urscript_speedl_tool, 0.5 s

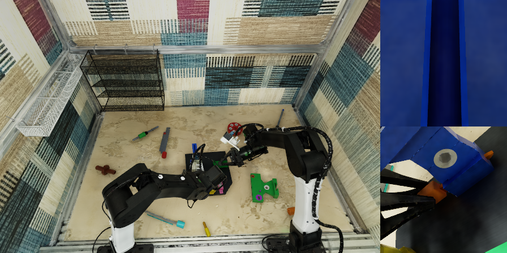R 128 802 482, -91 37 -21, 11 69 71, 0. L 19 830 434, -6 72 69, 100 1 8, 19. Camera 872, -1 76 65, 100 1 0

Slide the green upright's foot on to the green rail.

speedl(in_tool([0.000, 0.000, 0.000, 0.00, 0.00, 0.00]), a=5) # right
rq_move(255) # right
speedl(in_tool([0.000, -0.005, 0.001, 0.01, -0.01, 0.01]), a=5) # left
rq_move(194) # left
